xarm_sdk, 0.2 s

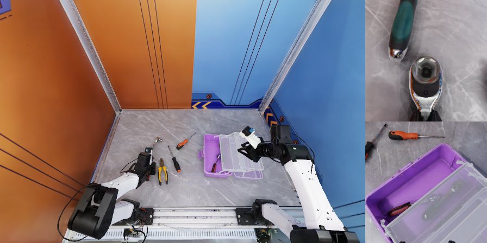R 248 -229 245, 49 51 -71, 72 -70 -1, 35. L 270 257 14, 61 -3 -79, -7 -100 -1, 12. Camera -126 57 880, 65 0 -76, 0 -100 0
right.set_servo_cartesian([248.5, -228.9, 245.3, -179.3, -45.2, 45.3])
right.set_gripper_position(316)
left.set_servo_cartesian([269.7, 257.1, 14.5, -179.5, -37.8, -4.0])
left.set_gripper_position(106)

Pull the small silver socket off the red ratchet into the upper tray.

right.set_servo_cartesian([248.6, -229.2, 245.1, -179.3, -45.1, 45.3])
right.set_gripper_position(323)
left.set_servo_cartesian([265.9, 260.1, 13.1, -179.7, -36.3, -2.9])
left.set_gripper_position(0)
